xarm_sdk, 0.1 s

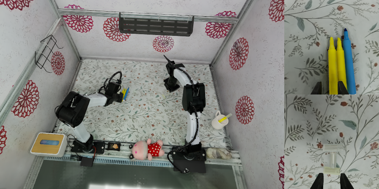R 426 -196 67, 4 1 -100, -80 -60 -4, 25. L 372 165 43, 61 -15 -78, -24 -97 0, 23. Camera -193 -28 983, 53 3 -85, 6 -100 1
right.set_servo_cartesian([425.7, -196.3, 67.2, -177.7, -0.7, -53.2])
right.set_gripper_position(232)
left.set_servo_cartesian([372.0, 165.3, 43.5, -179.9, -38.9, -14.1])
left.set_gripper_position(214)

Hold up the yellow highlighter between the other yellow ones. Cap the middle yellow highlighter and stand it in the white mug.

right.set_servo_cartesian([415.1, -196.8, 58.6, -180.6, 0.9, -54.2])
right.set_gripper_position(231)
left.set_servo_cartesian([372.0, 165.4, 43.4, -179.9, -38.9, -14.1])
left.set_gripper_position(212)
